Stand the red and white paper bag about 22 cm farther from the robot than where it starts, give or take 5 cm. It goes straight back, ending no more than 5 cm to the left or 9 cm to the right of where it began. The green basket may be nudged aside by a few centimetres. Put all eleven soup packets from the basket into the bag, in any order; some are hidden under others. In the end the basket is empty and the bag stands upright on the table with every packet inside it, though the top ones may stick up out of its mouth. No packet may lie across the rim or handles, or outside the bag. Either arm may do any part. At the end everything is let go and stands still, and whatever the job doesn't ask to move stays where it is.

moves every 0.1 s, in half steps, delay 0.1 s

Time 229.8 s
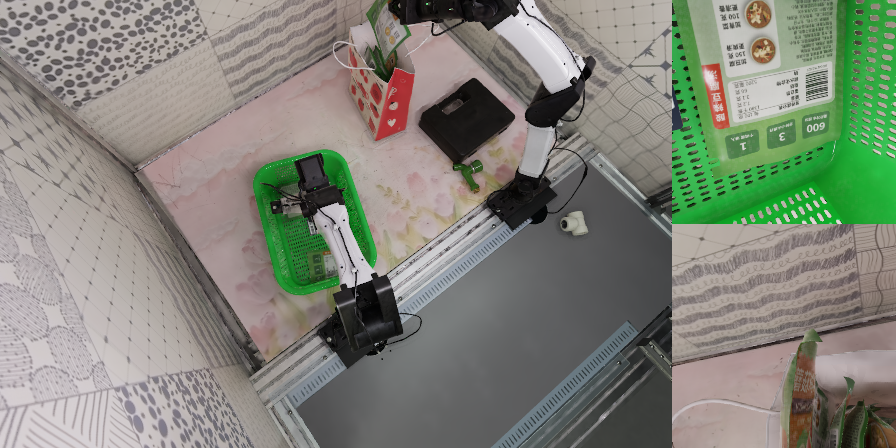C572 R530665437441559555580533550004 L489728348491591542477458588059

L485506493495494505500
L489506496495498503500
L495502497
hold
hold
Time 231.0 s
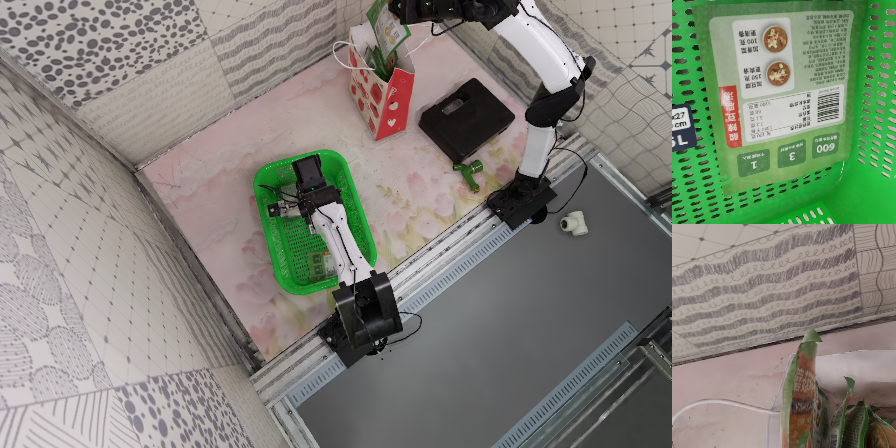C572 R530665437441559555580534550004 L487729346488592538475460588060

R499508504497490497498 L498530508
R498516510493482494498 L496564511502498500500
R497524516489474494498 L495592513
R490532518488470491498 L495604513502498502500
R480570516481474486498 L489582522507496504500
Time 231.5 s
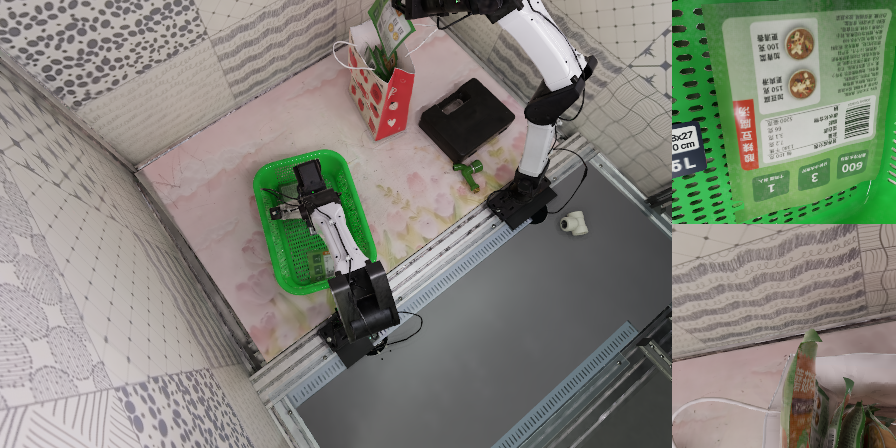C572 R532664439438560551577536553004 L487739346489593535475463589060

R472604515471480482497 L486562530511496506500
R476616505475486482498 L486540528511496506500
R481608502483490486498 L487528522509498504500
R488584499491492492498 L493520513507498504500
R490538500503494505498 L495520505505498503500
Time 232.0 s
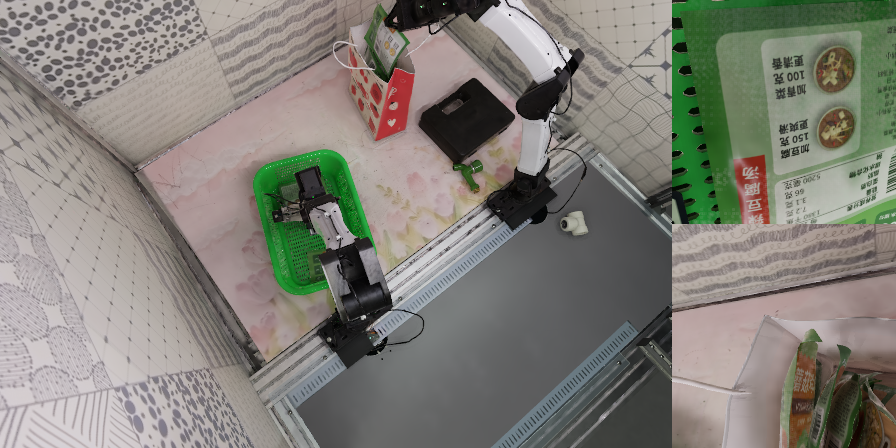C572 R530684441442573535577536553004 L486750349488592537475461589060

R492500498510494510498 L498518500
R490488498512496513497 L500516498
R488492499509496508498 L501512496
R486504499507496506498 L501514494
R487508501505496505498 L502514492
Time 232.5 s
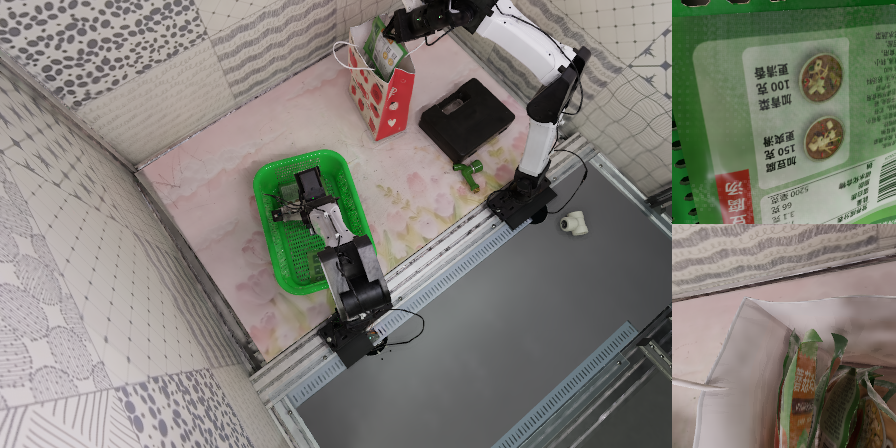C572 R530690441441572535576537553004 L485751351487591539475458587060

R488510499505496505498 L502514492
R488504499505496505498 L502514490
R486498497507496506498 L502514488
R486496497505496505498 L504514489
R487498495505496505498 L504514489494498499500
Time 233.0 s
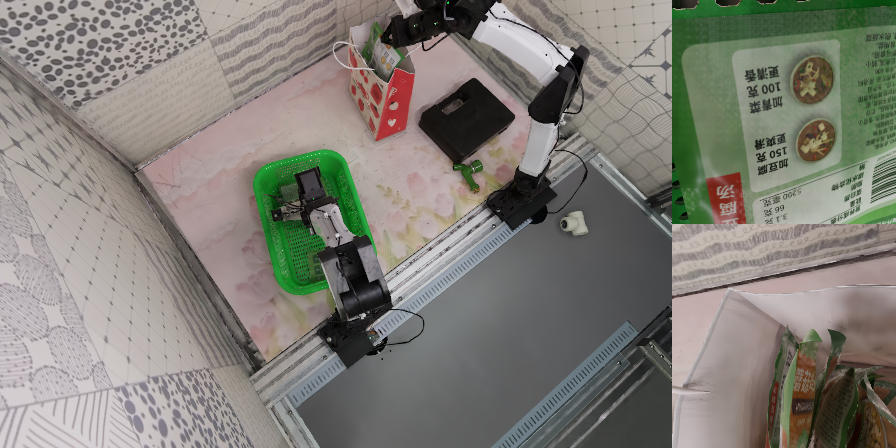C572 R529694442441572535576537553004 L485751351486590541475457587060

R489496496505496505498 L504514489494498499500
R489494494505496505498 L502514488495498497500
R489488494505496505498 L502514488495498497500
R489486494505496505498 L504514489494498499500
R491484492505496503498 L504514489494498499500
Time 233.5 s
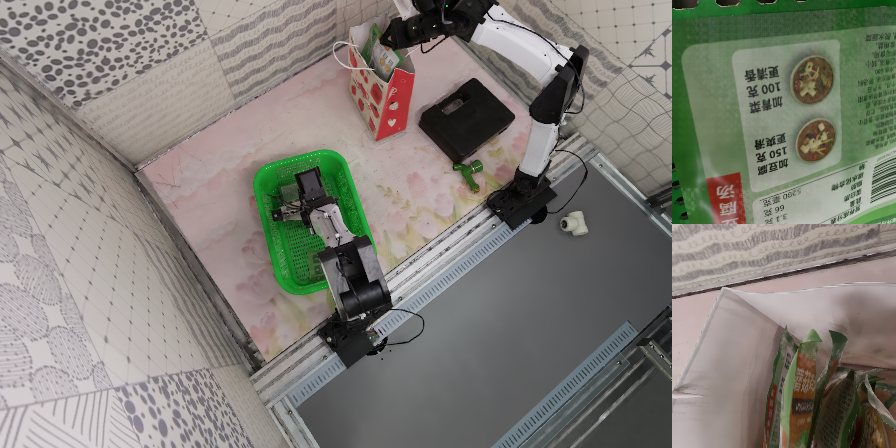C572 R529696442440572536576537553004 L485751351486590541475457587060

R491486492505496503498 L502514488494498499500
R491486492503496503498 L502514488494498499500
R493488494 L502514488494498499500
R495490497 L504514489495498497500
R496492499 L504514489494498499500
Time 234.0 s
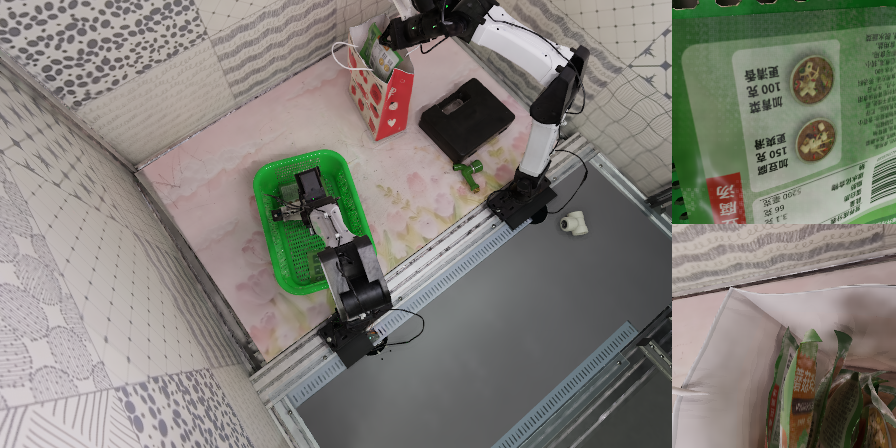C572 R528695441440571536575537555004 L485751351486590541475457587060

R498492500 L504514489494498499500
R498492500 L504514489494498499500
R498492500 L502514488494498499500
R498492500 L502514488494498499500
R498494500 L502514488494498499500
L502514488495498497500
L502514488495498497500
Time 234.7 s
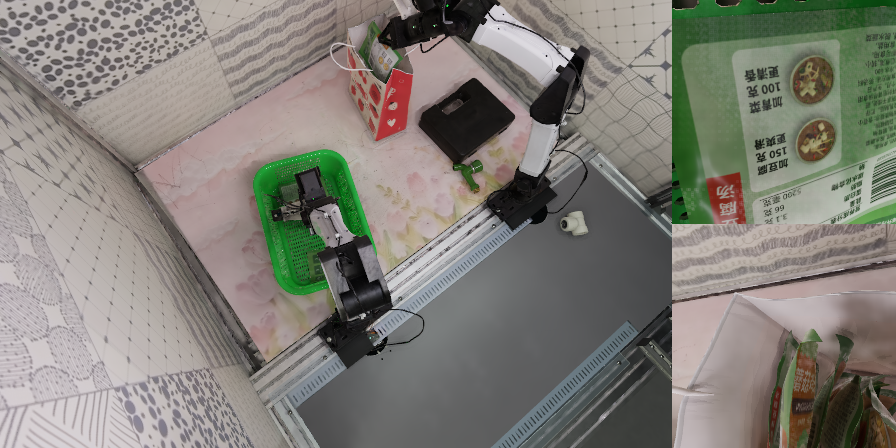C572 R528694441439570536575537555004 L485751351486590541475457587060

L500508498494498499500
L499504506494498499500
L498490512504498501500
L497478514514500503500
L497462514527500506500
L498448518539500510500
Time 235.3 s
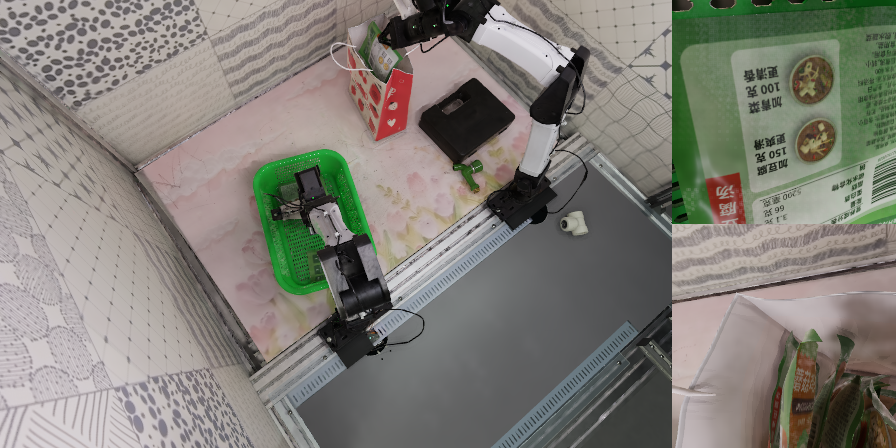C572 R528694441439570536575537555004 L485751352485590542475456586060

L499434524547502512500
L494424536553502511500
L492424545553504511500
L491426551549504510500
L490430557533502507500
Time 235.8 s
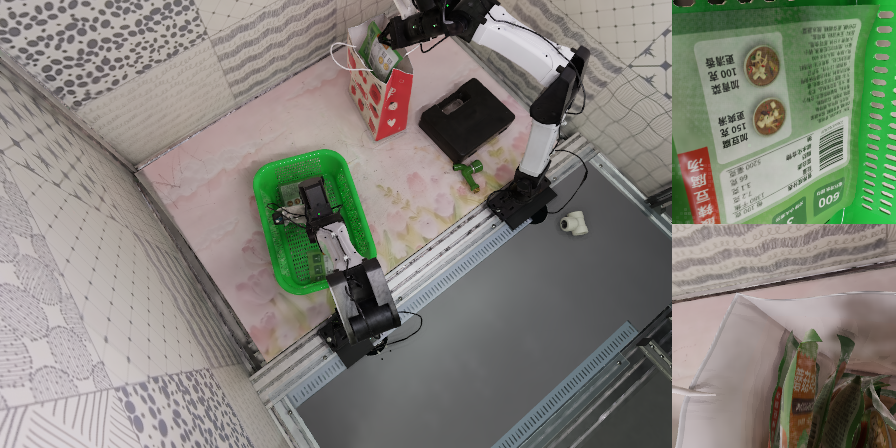C572 R528694441439570536575537555004 L485745352480578559479437575060

L488432559520502502500
L492440549512502501500
L494454536510502500500
L503476517505502497500
L504486509
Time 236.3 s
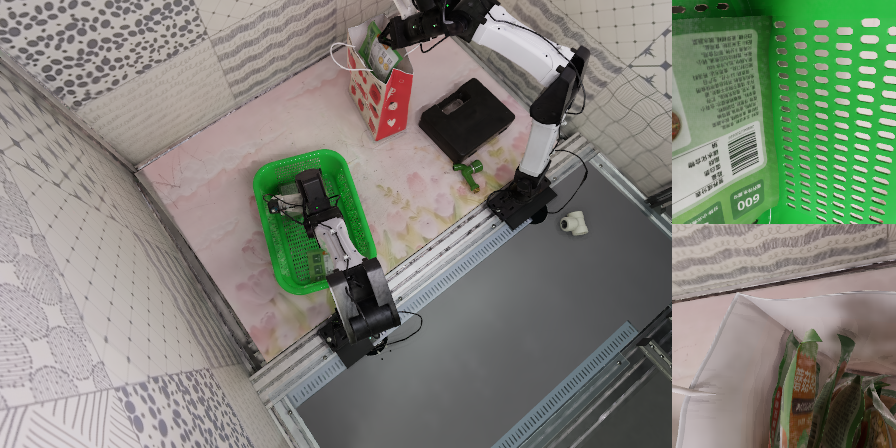C572 R527694441439570536575537555004 L482738358478572566481430569060

L504484511
L503480513507502497500
L503480515506502499500
L502482511506502499500
L503488507
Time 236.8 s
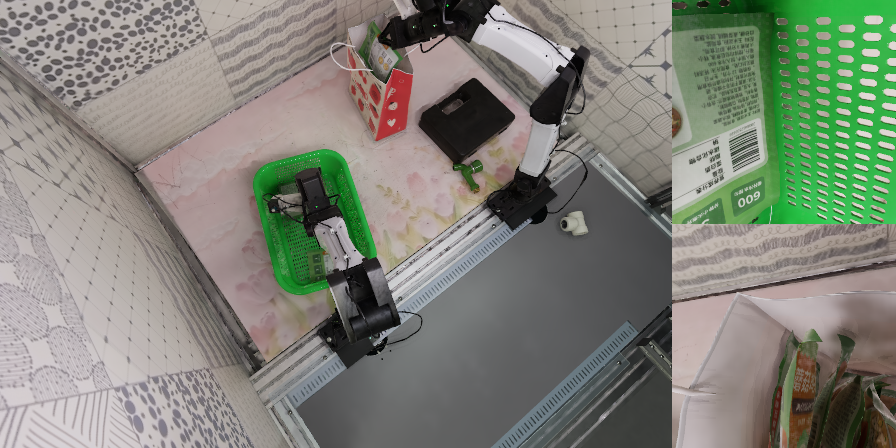C572 R527694441439570536575537555004 L482737358479572566480431569060

L503494503
L502494502
L500494502
L500494502
L500494502
L500494502
L500496502
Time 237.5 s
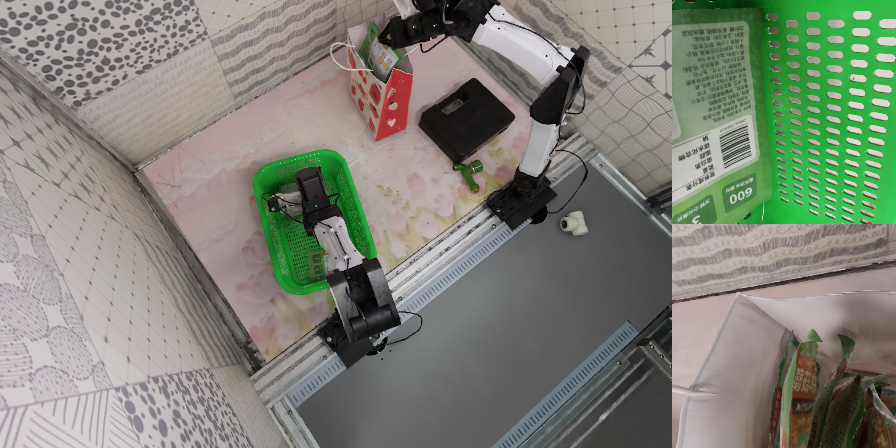C572 R527694441439570536575537555004 L483736359480572567480430569060

hold
hold
hold
R502502500500500500528 L502506492498500500460
R502502500500500500528 L503516484496500499460
R520470484502500498519 L508518473494500499460
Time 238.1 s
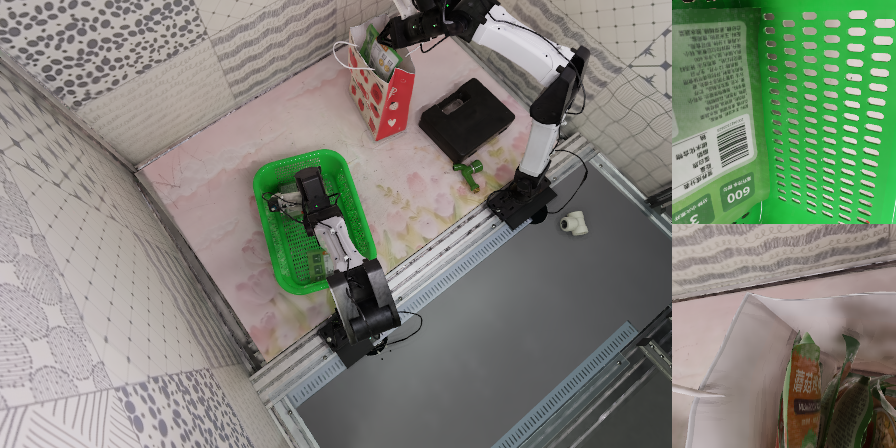C572 R527694441438570535574537556020 L483736359479571567480430568031

R540440468503498495500 L510522461492500498480
R539420420514482481500 L511494455492500498493
R529408381527466469500 L512466453490500498500
R521420353536454455500 L509434457490500498500
R526446350539452443500 L506414464490500498500
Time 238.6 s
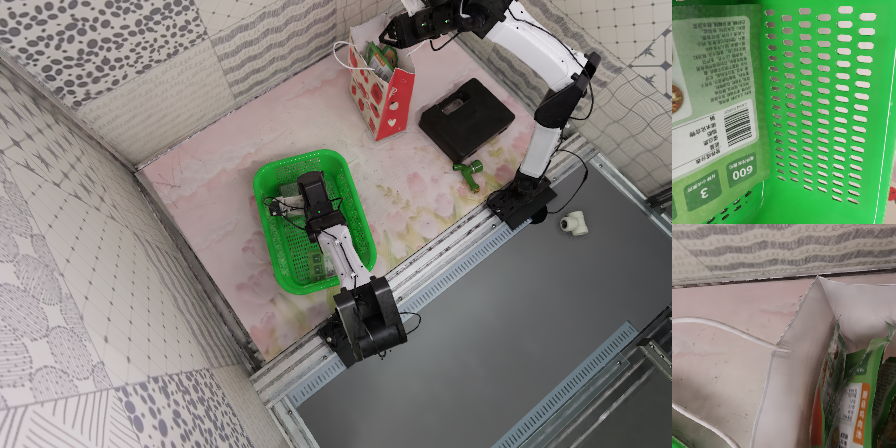C572 R528679427436569533567531567030 L484730355479570568481429567000

R535490413528470447500 L505406466488500498500
R534540475516490452500 L508412461485500495500
R531578517505504456500 L510460463481500494500
R521572527503506466500 L509502467481500494500
R513552525503506476500 L508536471479500493500
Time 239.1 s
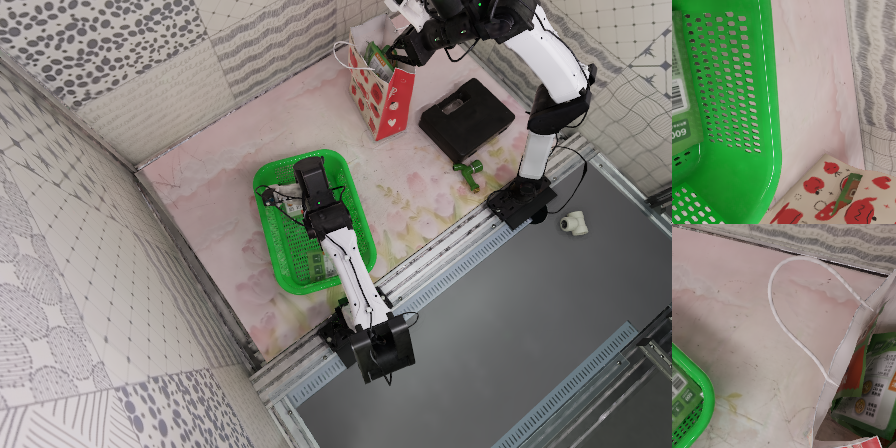C572 R530668409439573531556512582030 L484707353478567571482426565000

R509542524502506480500 L507536479483500494500
R506534520501506486500 L503528484487500495500
R503522513502502490500 L502524488490500498500
R503504505 L500520492492500498500
R502494500 L499516496
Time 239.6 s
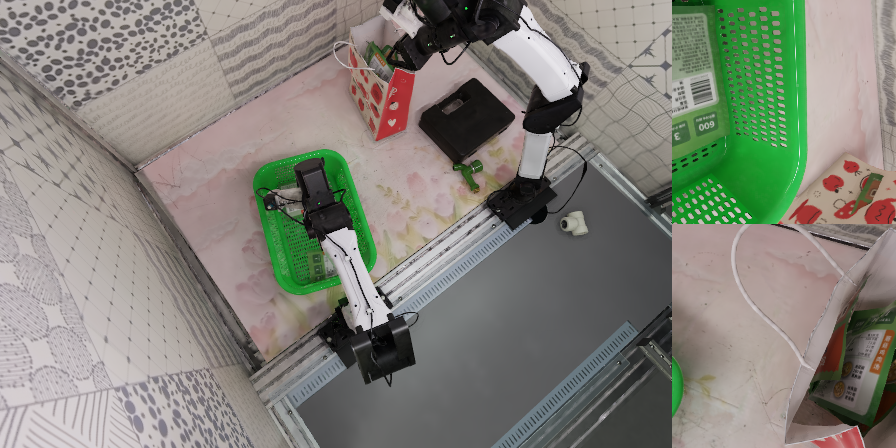C572 R531675412448579532558505581030 L485709350480572567480430569000

R500494500 L499514496
R500494498 L498510498
R500494498 L498506498
R500494498
R500494498
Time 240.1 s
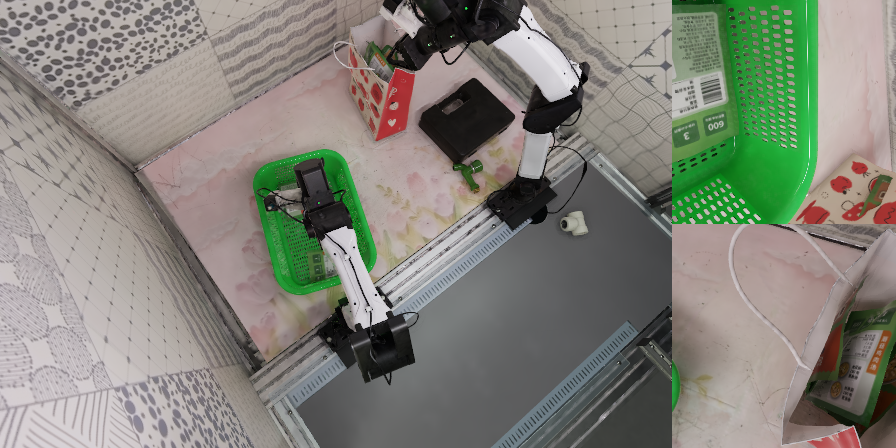C572 R532675413448579533558504581030 L486711350480573565480432570000

R500494498
R500494498
R500494498
R500494498 L502548488477498493540
R500494498 L505596477452496488540
R500494498 L503632474444494486540
R500496498 L501636476450494487521
R500496498 L498614491473496494513
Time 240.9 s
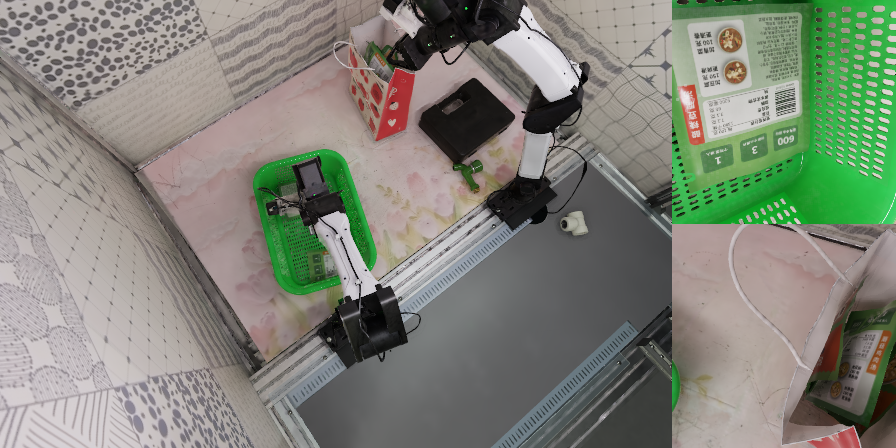C572 R532675413448579533558504581030 L486727348485587547476451584051

R500496498 L495608503488496498500
R498496500 L490588516
L486570528507496506500
L483542531511496506500
L484526527511496506500
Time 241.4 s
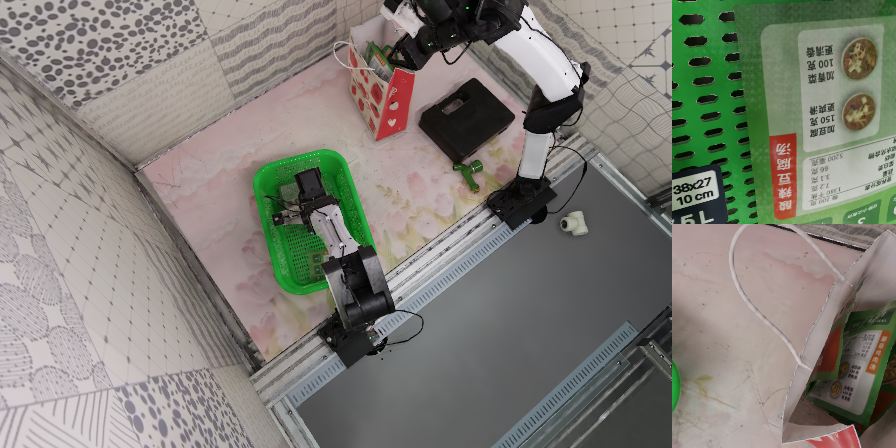C572 R532675413448579533558504581030 L487749346489593535474464589059

L485514521509496506500
L489510514507496504500
L492510507
L496512501
L498512498
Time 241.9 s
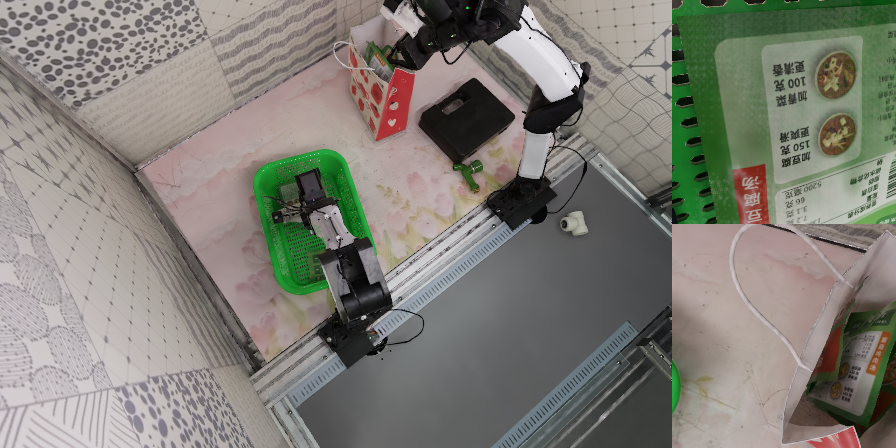C572 R532674413448579533558504581030 L485751350487591540475458587059

L499512494
L500512492
L500512492
L500512492
L500512492
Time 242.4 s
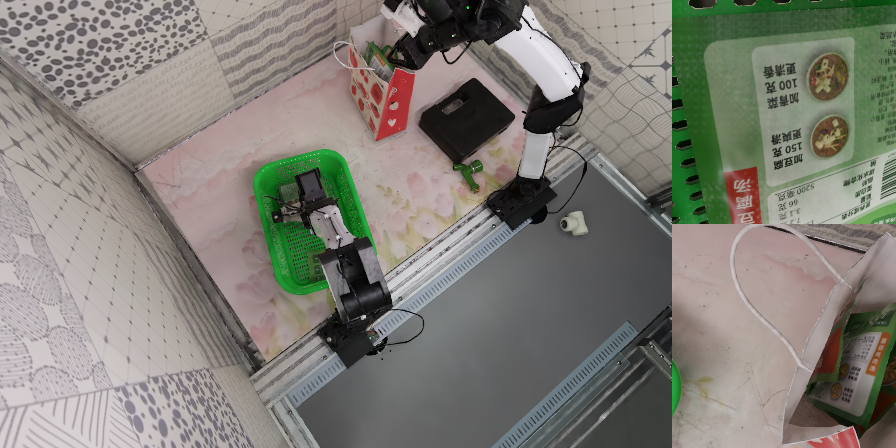C572 R532674413448578533558504581030 L485751350486590541475457587059

L500512492
L502512490494498499500
L502512490494498499500
L502512490494498499500
L500512490494498499500
L498508498494498499500
L497504505494498499500
L496504511494498499500
L494504511494498499500
L494502507
L494500507498498500500
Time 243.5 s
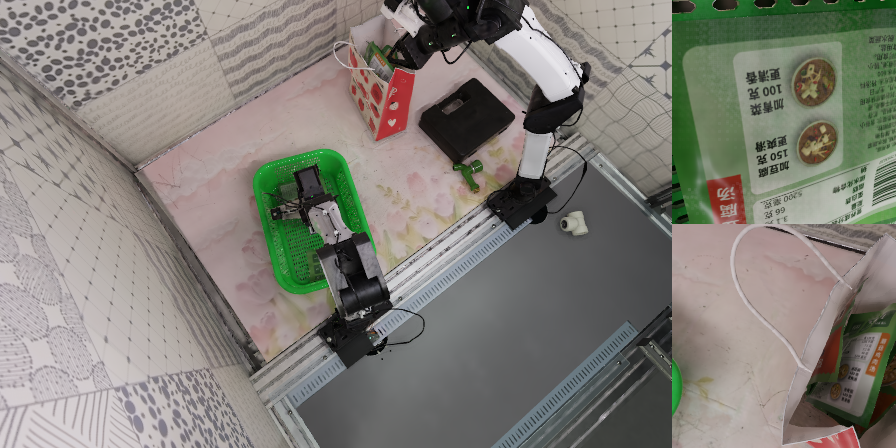C572 R532674413447578533558504581030 L484751352486591540475458587059

L496486507509498504500
L496470507521498507500
L496456511533498509500
L497442514541500511500
L495430525547500512500
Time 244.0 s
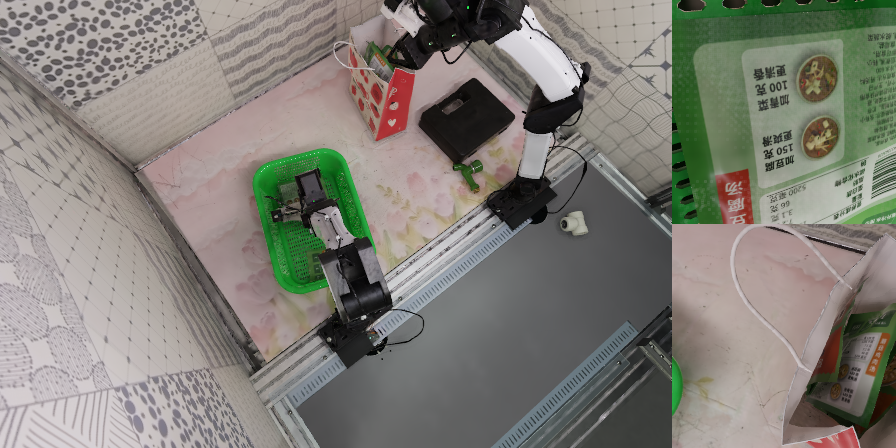C572 R532674413447578533558504581030 L485750351484588545475452584059

L492420537552502513500
L488418548552502513500
L487420552548502512500
L484424556533502509500
L484426558522500505500
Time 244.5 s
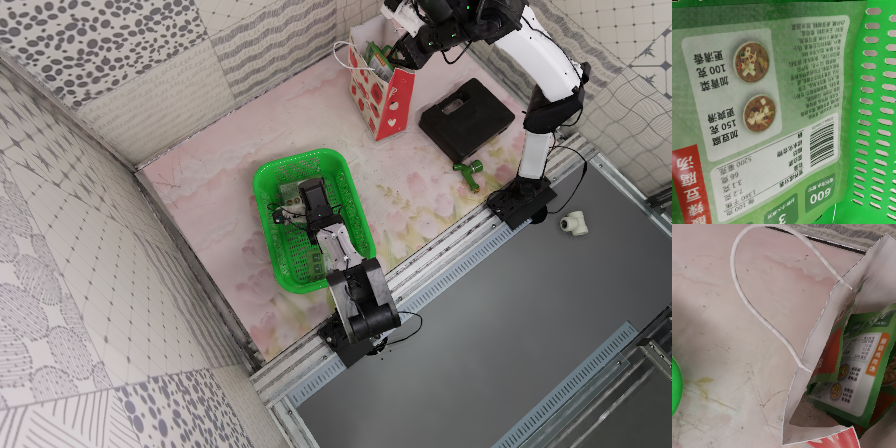C572 R532674413447578533558504581030 L485744353480576562479435573059

L488434548516500503500
L490446537512500501500
L496468518508500500500
L499474512
L499472516506500499500
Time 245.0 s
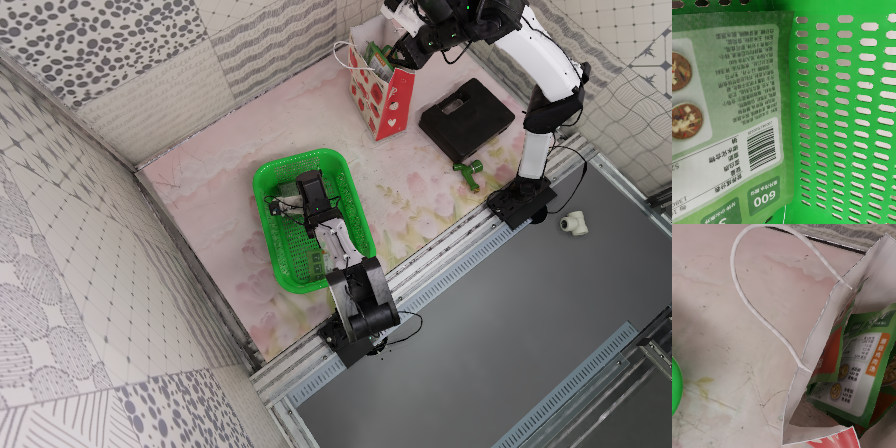C572 R532674413447578533558504581030 L483739357479573565480432570059

L497472516508500500500
L497472516508500502500
L499478512506502501500
L500484508
L501488504
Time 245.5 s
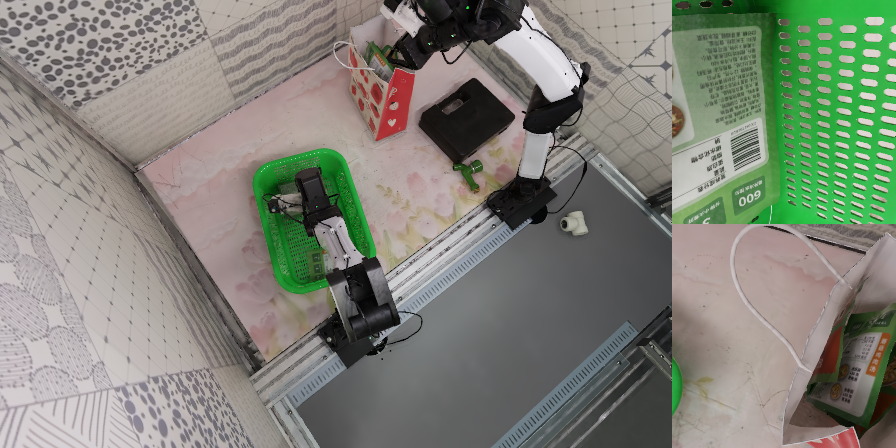C572 R532674413448578533558504581030 L482737359478572566480430569059

L502492502
L502494500
L500496500
hold
hold
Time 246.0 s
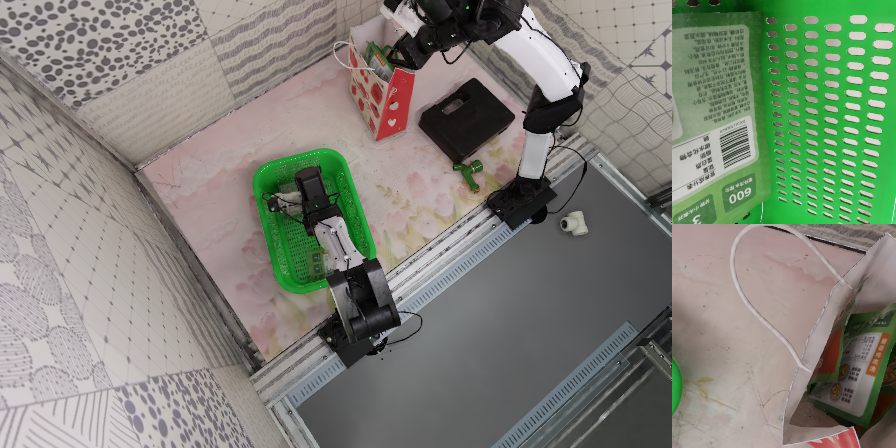C572 R532674413448578533558504581030 L482736359478571567480430568059

hold
L505514466490496500487
L512528435478492499487
L515546411469488500492
L516570397460484498500
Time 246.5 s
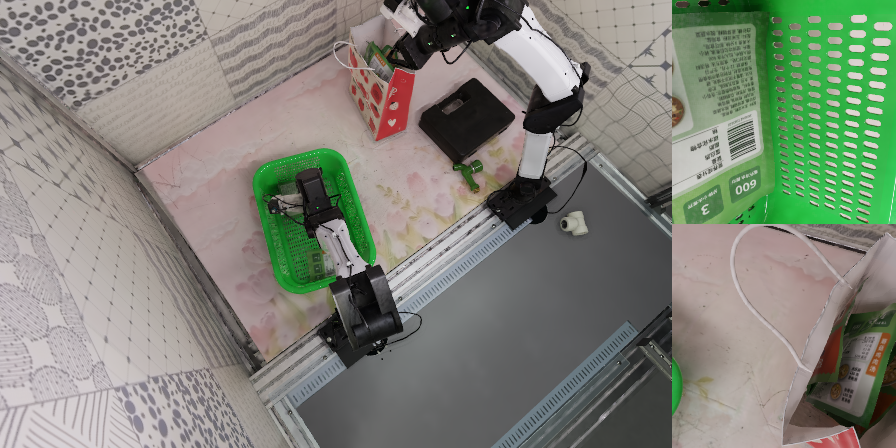C572 R532674413448578533558504581030 L483735356478572566480431569047

L508586424464486496500
L500588453472488498500
L494576478482492500500
L494568491490494500500
L495548495496496501500
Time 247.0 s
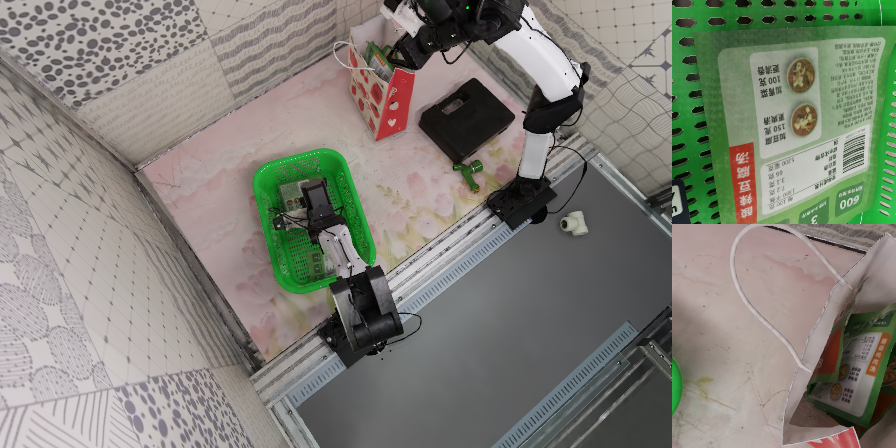C572 R532674413448578533558504581030 L485746347476582552475443578046

L495538497
L495528495
L495524493
L496522489
L499522487496496501500
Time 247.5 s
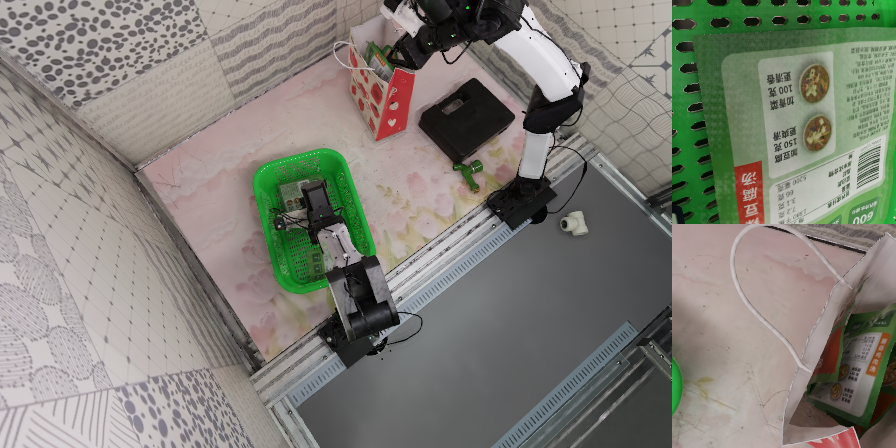C572 R532674413448578533558504581030 L484749349476581553476442578046

L499524485494496501500
L499526484494496501500
L499522485494496501500
L498512491
L499506496
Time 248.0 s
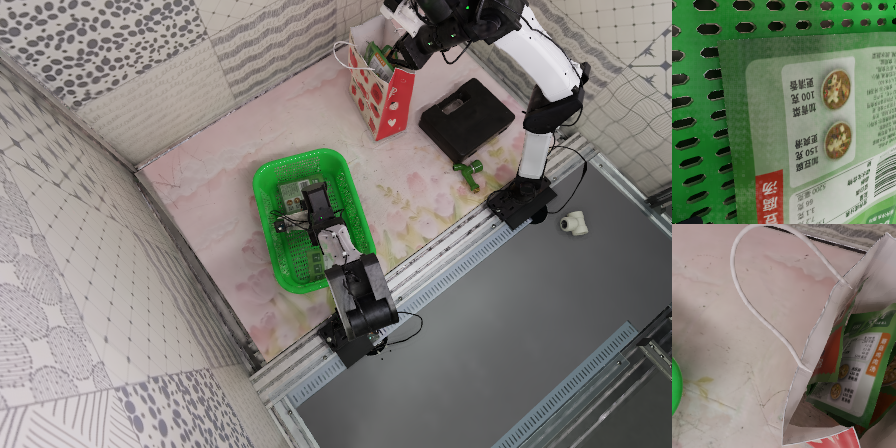C572 R532674413448578533558504581030 L484751347475582552475443578046

L501506494
L501506494
L503506495
L503506495
L503506495
L503506495
L503506495
L503506495
L503506495
L502504502
L498504508
L497504514
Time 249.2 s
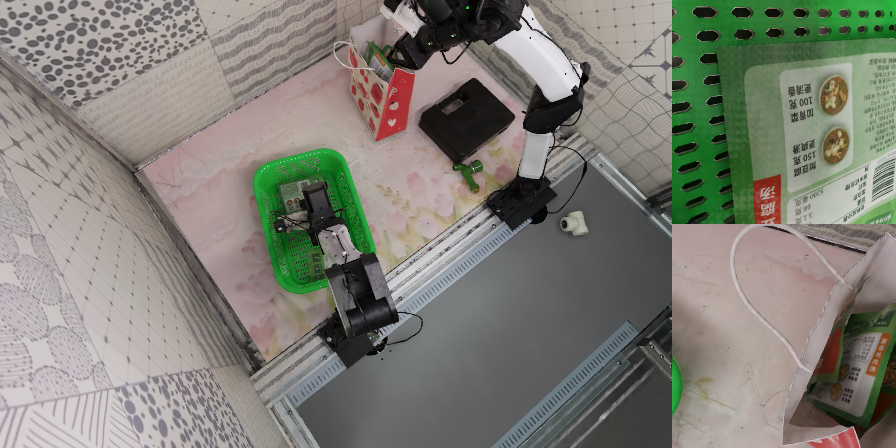C572 R532674413448578533558504581030 L484751348474581552475442578046

L496504518
L499502516
L499500514
L499496512
L499492512
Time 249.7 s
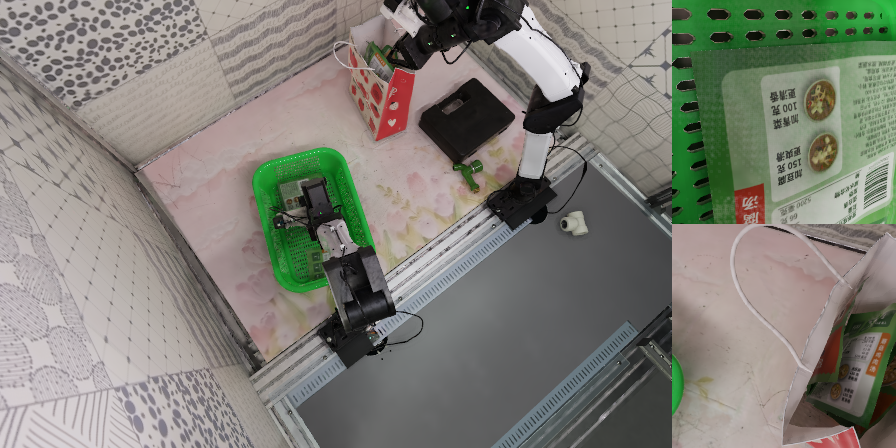C572 R532674413448578533558504581030 L483751350473582551475443578045

L499484514
L499476516
L497468522
L497458526
L493448533508500500500
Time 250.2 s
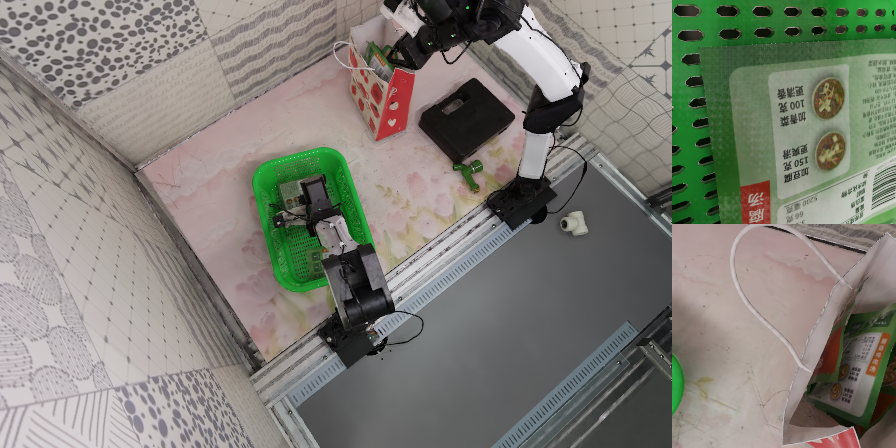C572 R532674413448578533558504581030 L483751350475584547474447581045

L490440537510500502500
L487436540510500502500
L487432542510500502500
L484434546512500502500
L484440548510500502500
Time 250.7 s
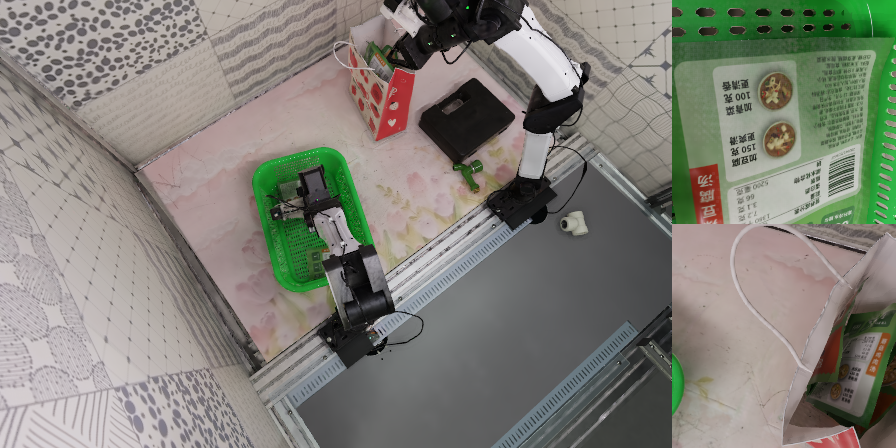C572 R532674413448578533558504581030 L482745354475585547474447581045

L484446548508500502500
L485446550508500502500
L487452540510500502500
L492460529510500502500
L493468521510500502500
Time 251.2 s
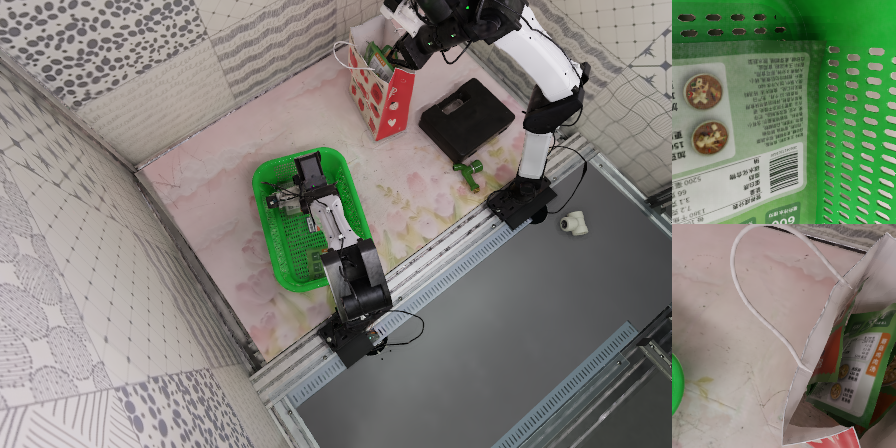C572 R532674413448578533558504581030 L480740359475585547474447581045

L493468521510500502500
L493466523512500502500
L493466525512500502500
L493468523512500502500
L494476517510500502500
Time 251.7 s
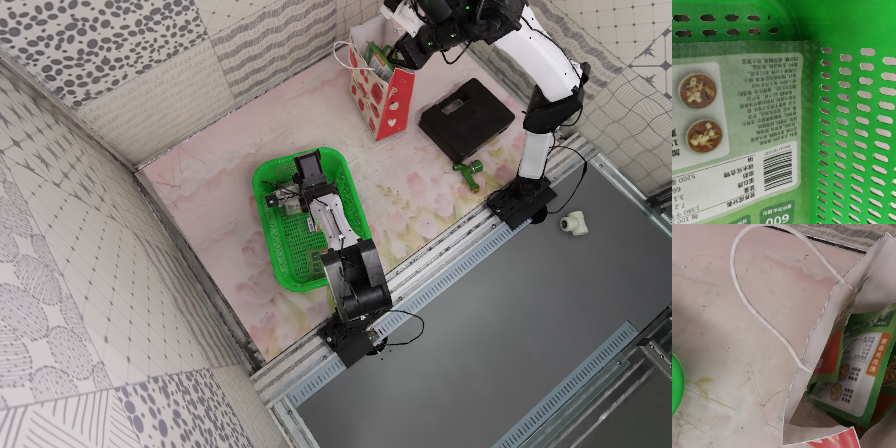C572 R532674413448578533558504581030 L480738360475584548473447580045

L498486510506502501500
L499490506
L499490506
L499490506
L499490504
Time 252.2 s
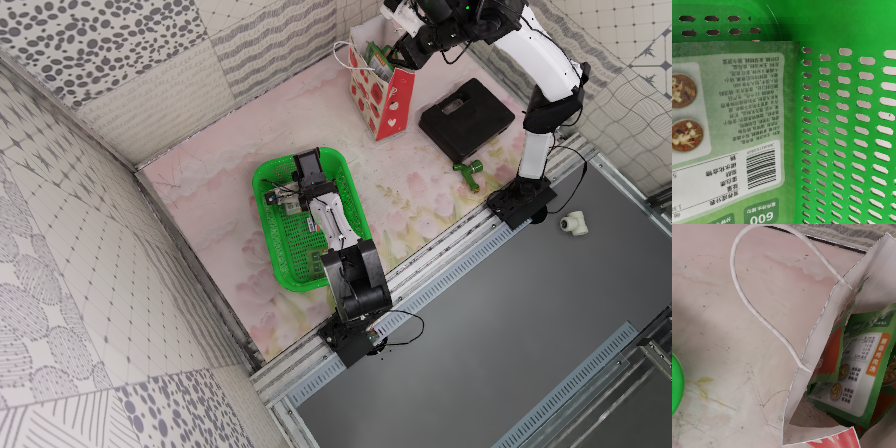C572 R532674413448578533558504581030 L480737361475583549474445580045

L499492504
L500494502
hold
hold
hold
